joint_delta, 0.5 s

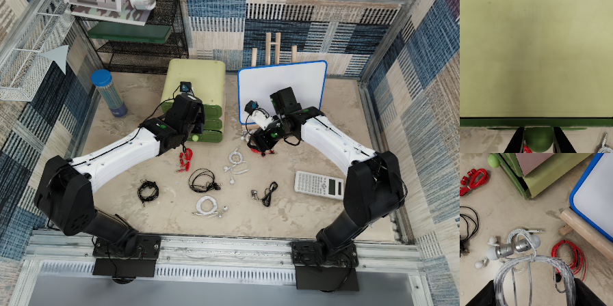R joints 24 94 70 -38 -20 -21, 339 -88 137, 25 49 -83, 79 -60 -11, 69. L joints -35 84 62 -19 -26 -21, 384 129 191, 78 -3 -62, -4 -100 0, 24. Camera -144 -7 907, 48 1 -88, 3 -100 1

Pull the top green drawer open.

R500500500500500500497 L411374399440431428497
